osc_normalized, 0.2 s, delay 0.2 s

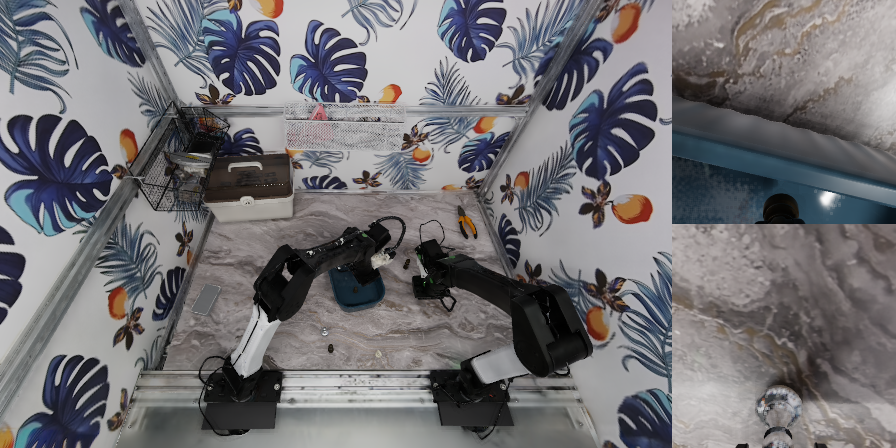R 259 -224 44, 18 0 -98, 4 -100 0, 29. L 310 -38 49, 8 -15 -99, -88 -48 0, 14. Camera -127 58 887, 62 0 -78, 0 -100 0

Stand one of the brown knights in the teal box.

[-0.002, -0.002, 0.003, 0.000, 0.000, 0.000, 0.35, 0.000, 0.001, 0.006, 0.000, 0.000, 0.000, 0.82]
